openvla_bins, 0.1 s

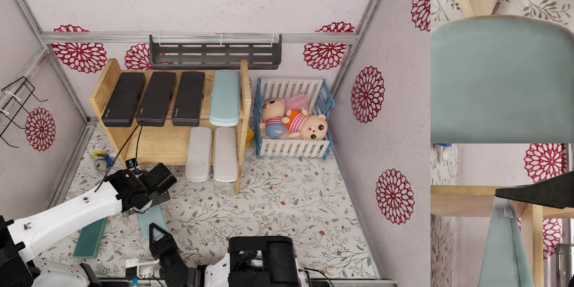R -178 252 734, -56 -63 53, -2 -63 -78, 19. L -222 168 793, -21 17 96, 91 -32 26, 91. Camera 883, 0 -64 -77

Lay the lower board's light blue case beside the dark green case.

128 128 128 128 128 128 0 128 127 128 129 128 128 243
